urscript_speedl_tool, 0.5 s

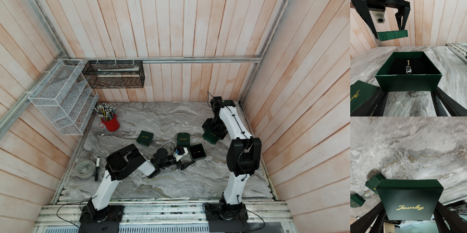R 202 764 479, -6 100 1, 79 5 -61, 84. L 78 846 392, 96 11 27, 26 9 -96, 79. Camera 913, -1 78 63, 100 1 0

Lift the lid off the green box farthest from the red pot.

speedl(in_tool([0.021, 0.005, 0.158, 0.00, 0.01, -0.14]), a=5) # right
rq_move(34) # right
speedl(in_tool([0.000, 0.000, 0.000, 0.00, 0.00, 0.00]), a=5) # left
rq_move(51) # left
